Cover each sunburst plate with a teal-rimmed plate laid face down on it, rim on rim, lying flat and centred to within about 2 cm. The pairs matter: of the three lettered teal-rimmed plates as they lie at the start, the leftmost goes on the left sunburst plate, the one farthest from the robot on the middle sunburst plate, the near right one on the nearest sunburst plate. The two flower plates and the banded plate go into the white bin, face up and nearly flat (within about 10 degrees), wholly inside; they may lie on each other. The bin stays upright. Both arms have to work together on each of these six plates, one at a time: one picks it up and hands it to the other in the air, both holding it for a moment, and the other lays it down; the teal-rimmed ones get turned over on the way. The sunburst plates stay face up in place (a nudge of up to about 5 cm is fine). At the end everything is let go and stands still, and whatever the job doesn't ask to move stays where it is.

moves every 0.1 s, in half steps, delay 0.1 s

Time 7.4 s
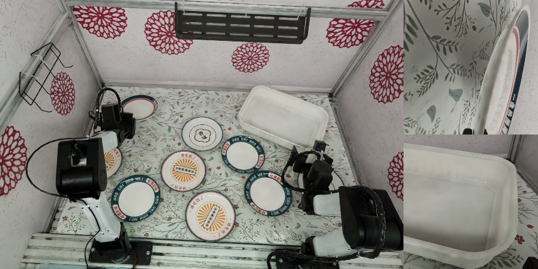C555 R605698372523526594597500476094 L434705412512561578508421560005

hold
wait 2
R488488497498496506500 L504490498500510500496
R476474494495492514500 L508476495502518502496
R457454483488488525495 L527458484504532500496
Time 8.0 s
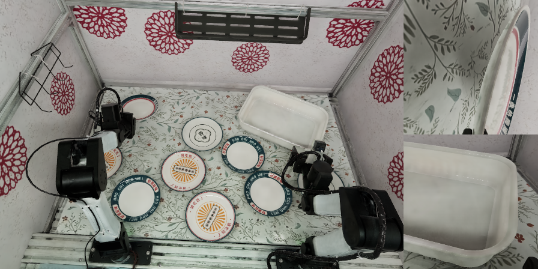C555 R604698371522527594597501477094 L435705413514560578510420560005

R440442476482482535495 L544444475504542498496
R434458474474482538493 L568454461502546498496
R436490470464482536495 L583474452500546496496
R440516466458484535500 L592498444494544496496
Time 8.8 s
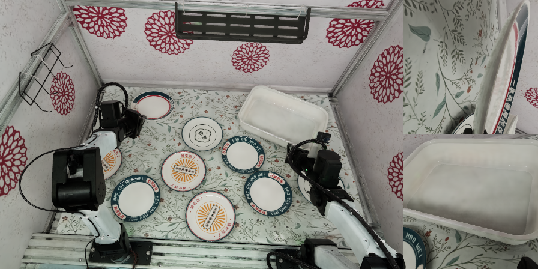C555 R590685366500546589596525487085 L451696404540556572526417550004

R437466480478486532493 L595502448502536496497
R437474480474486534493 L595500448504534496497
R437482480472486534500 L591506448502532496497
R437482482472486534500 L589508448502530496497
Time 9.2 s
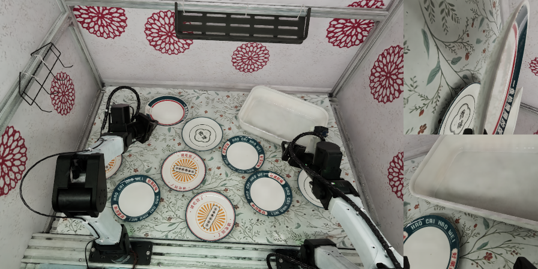C555 R581679364487552584592537491079 L465695397552554566532416544004

R435486486472486532500 L587506450502530496497
R435488486472486532500 L585506448502530498497
R435486490472486532492 L587506448502530498497
R437484492474486534492 L587506448502530496497
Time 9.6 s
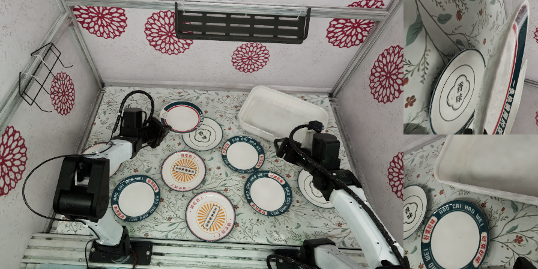C555 R573677364474560576587549491075 L478694391561553559537415537004

R437484494476486534500 L583508448502528496497
R436484496476486534500 L583510448500528496497
R434482498476484534500 L583508450500530496497
R438480502478486532500 L579506455498528496497
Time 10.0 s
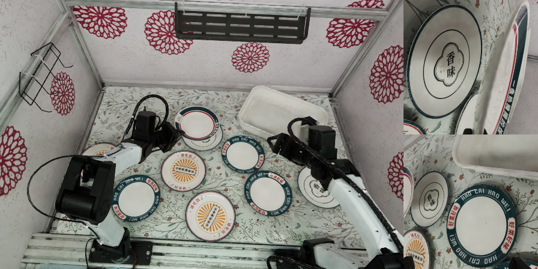C555 R565675365460563567579561490071 L491694385569551551541414530004

R434484506476484538492 L579502453498530496497
R428486509473482542492 L579496455498530496497
R444488506478484534500 L558498468498524496497
R447486514482484535500 L533500482498516498497
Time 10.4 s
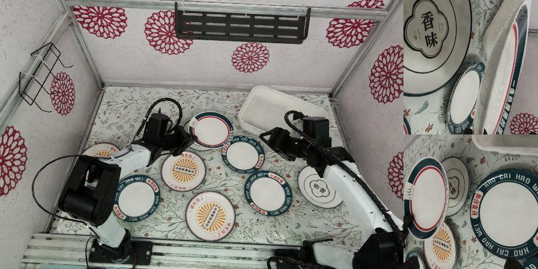C555 R557675367446563556568572486064 L503692378577549542542413524004

R447482522486484537500 L511510491496508500497
R457482523490486531500 L504516494496506502497
R462488527490486531493 L504516494494504502497
R465486522492486529492 L504516494494504502497
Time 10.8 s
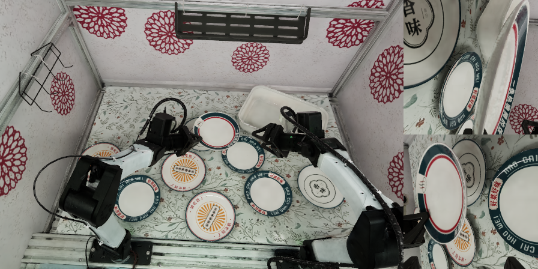C555 R551676370434559547559579482061 L505691378578548540543412522004

R468488524492486529500 L504516494494504500497
R475490522494490524500 L502516496494504500497
R481488519495492520500 L502512496
R485486517497492518500 L500506498
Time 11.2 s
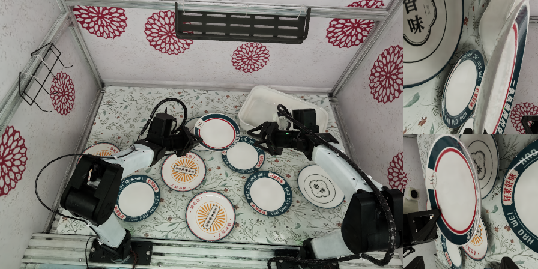C555 R547679372426555540551584479056 L505693377578549538543413523004

R485486517497492516500
R487490517497492514500
R487494517497492514500
R491492513499494512500
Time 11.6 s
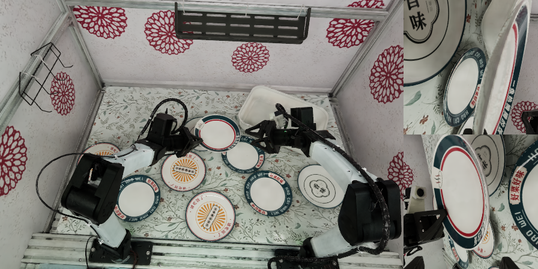C555 R545680374422552536547585478056 L505693377579549537543413523004

R495488510501496510500
R497484508503498508500
R497482508502498506500
R498486506502498506500
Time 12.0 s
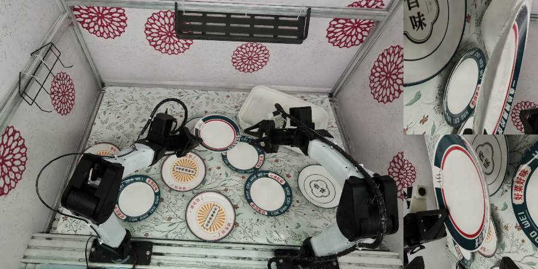C555 R544680374421550535545586477056 L505693377579549537543413523004

R498486506
R498490504
R498492504
R498496502
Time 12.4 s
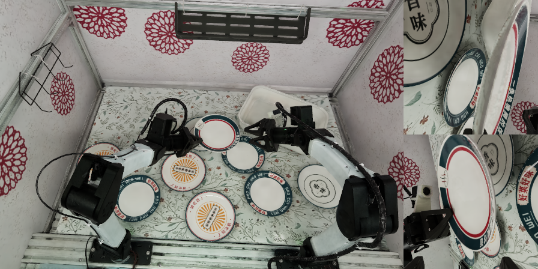C555 R544678375419548534543587478056 L505693377579549537543413523004

hold
hold
hold
R494530498498500500500
R486560499494498502500
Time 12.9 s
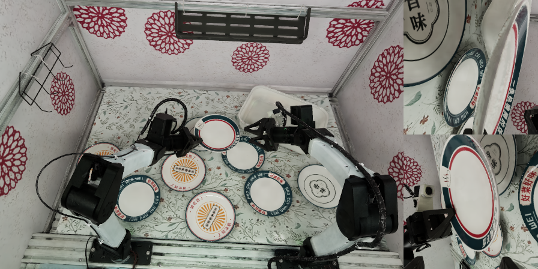C555 R544678376419548535543588479056 L505693377579549537543413523004

R482574495492498503500
R478578499492500503500
R472560506
R467544510
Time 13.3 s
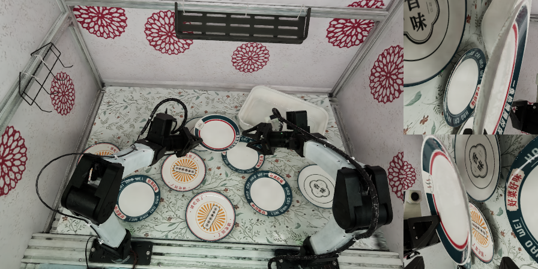C555 R543689377419548533541588475056 L505693377579549537543413523004

R472534508502502500500
R476526508502504498489
R478522507502504498490
R478520507502504496495
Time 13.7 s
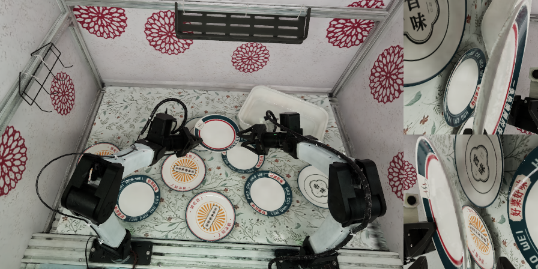C555 R539691379418545534540589477046 L505693377579549537543413523004

R480520507
R480518507
R480516507502502496500
R484510507
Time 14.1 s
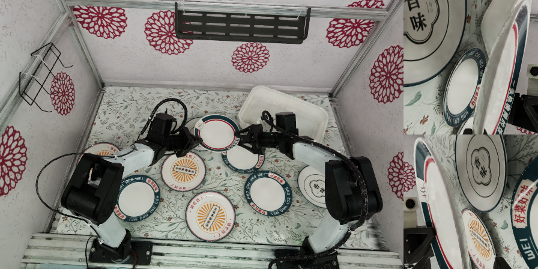C555 R536693380418546534540589477046 L505693377579549537543413523004

R488506507504502496483
R490502507504502496483
R490502507502502498461
R490502505502500498470
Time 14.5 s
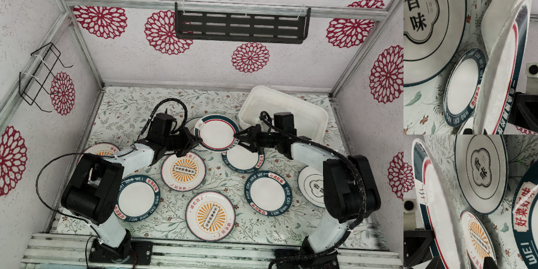C555 R536693381418545535539589477011 L505693377579549537543413523004

R492504503502500498489
R492500503500500502495
R492500503498502502495
R492498503498502502495
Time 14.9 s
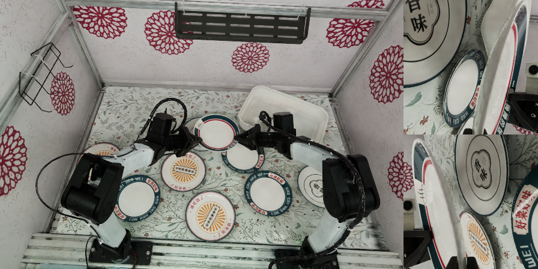C555 R535693381418545535540589479005 L505693377578549538543413524004

R494498500 L502500496
R494498500 L502500498
R496498500
R496498500
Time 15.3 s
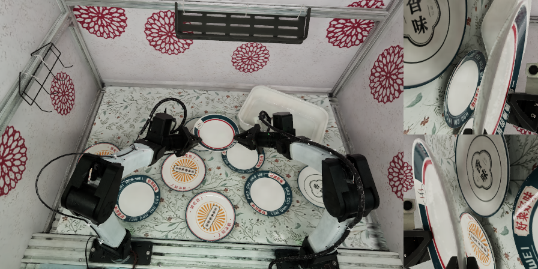C555 R535693381418545535540589479005 L504693378578549538543413524004

hold
hold
hold
L502502498
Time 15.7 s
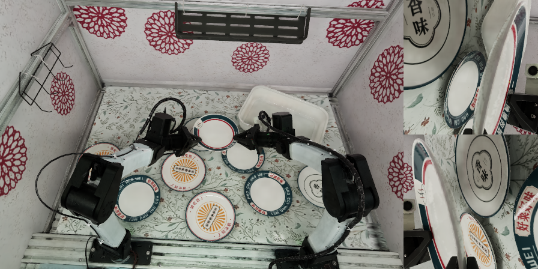C555 R535693381418545535540589478005 L504693378578549538543413524004

L502502498
L504502498
L504500498
L502500496500500500517
L500500494500500500517
L491504487496500502531
R502498500510494495496 L475512482490496505519
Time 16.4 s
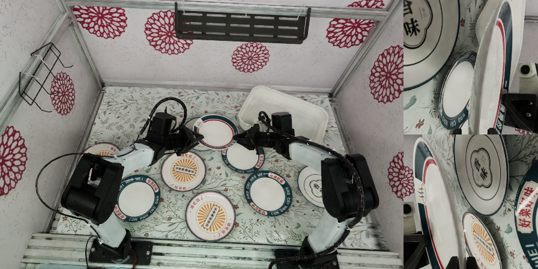C555 R534693381418545535537589472004 L506692378579547539542412521028

R504498500512494495496 L454508473488496507510
R504498500512494495496 L437504460486496507500
R520478503510498493496 L418494467487498509500
R538460505507502491496 L406486476489500513500
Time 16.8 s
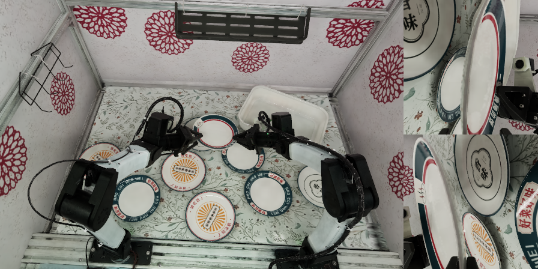C555 R534694381418545535539589475004 L500687375580546540541411521038

R555440512503506492496 L412516498485504515500
R570420521503510492496 L421542513483508515500
R572416521503512492496 L431562521481510515500
R575432517499512492496 L440580526479512515495
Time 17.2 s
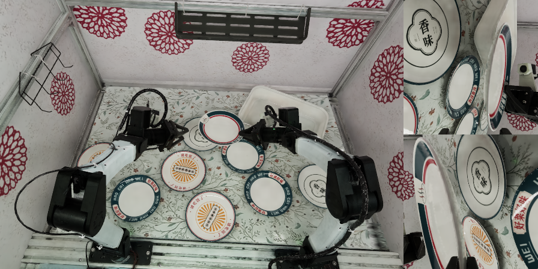C555 R543686386421548539541588475004 L488686380578549540544413521038

R579452513491512491496 L446582528481512515495
R579468513487514491496 L452570529485512513500
R583474514487514491496 L466568524487512513500
R585486516487514493496 L477570520487512511500
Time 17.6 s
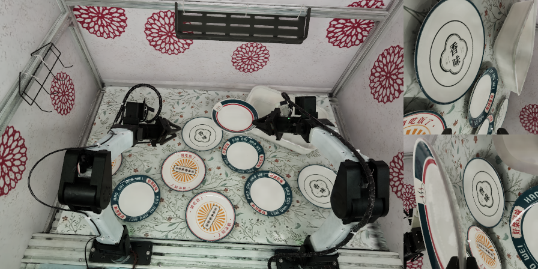C555 R554678390426550545542586471004 L481694389577554535550416521033

R587496516485514493496 L485574515487510511500
R589508518485514491496 L486560503485506509500
R587512518485514491496 L485542493486504507500
R585512518485514491496 L485528487486502505500
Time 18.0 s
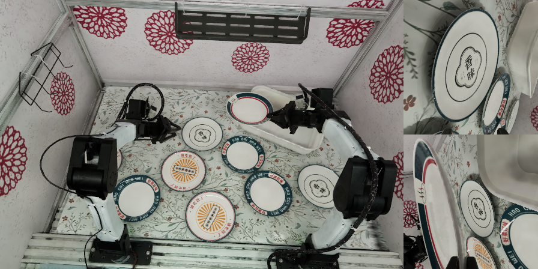C555 R568676396432554549542584466004 L482700392576557531553418519033

R587518518485516493496 L485524487488500505500
R589522518485516493496 L483526485486500505500
R587526518485518491496 L483528483484498503500
R586532520487520491496 L485526485486498503500
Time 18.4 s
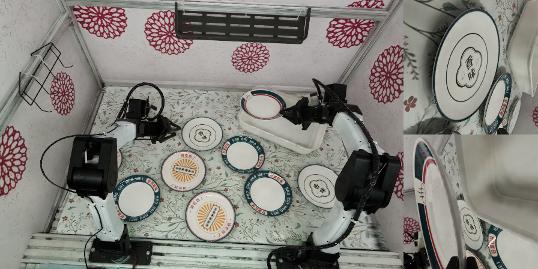C555 R582678401438559553542581459004 L481701392576557530554418519033

R584536522487522491496 L491520489488498503500
R584538526489526491496 L495514490492500503500
R561528520492520495496 L498508494
R543546509487522491496
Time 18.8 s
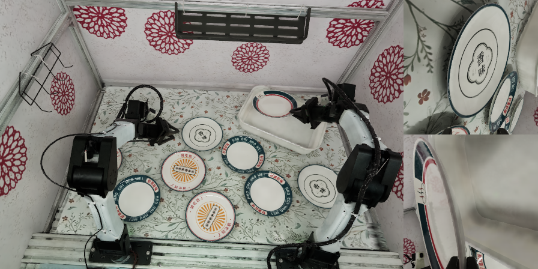C555 R594684405447564556541577451004 L480703390576560527555420523033

R528562506483522489496
R522556503483520491496
R512570497477512488496
R500576496475504484496
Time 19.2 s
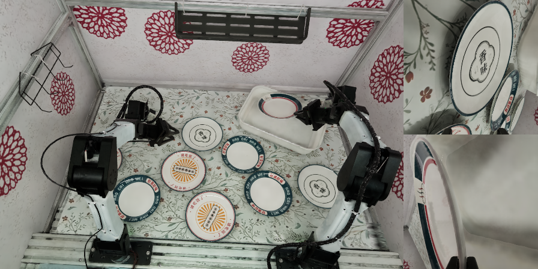C555 R598690407456569557540573444004 L480703390576560527555420524033

R494584496473500482496
R494582496473498482496
R500570494481500485496
R505560492487500489496
